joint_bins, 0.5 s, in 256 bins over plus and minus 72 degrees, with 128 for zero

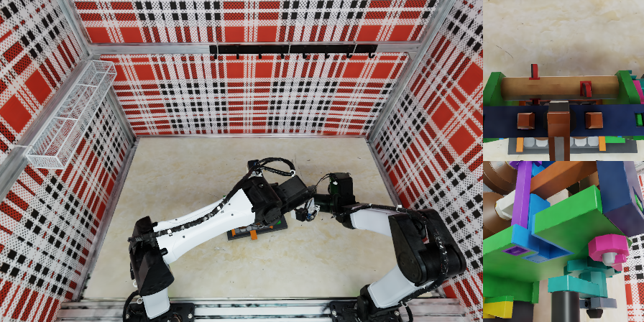R joints 11 93 38 18 -52 -90, 335 -109 115, 34 86 -38, 60 12 79, 16. L joints -62 102 100 -74 -38 -69, 267 22 240, 65 11 -75, 19 -98 2, 36. Camera -121 64 886, 64 -1 -77, -1 -100 0

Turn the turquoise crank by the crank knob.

128 135 144 119 127 127 38 128 128 128 128 128 128 103
